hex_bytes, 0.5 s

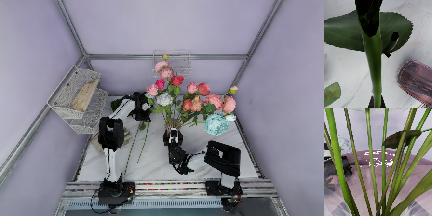R 68 726 412, -2 -1 100, 100 0 2, 68. L -85 781 520, 50 87 -1, 85 -49 -19, 1. Camera 888, 0 78 63, 100 -1 0

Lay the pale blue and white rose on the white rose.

7F9801801800800800B686BF6BDA57B1D6DD7E9FFF
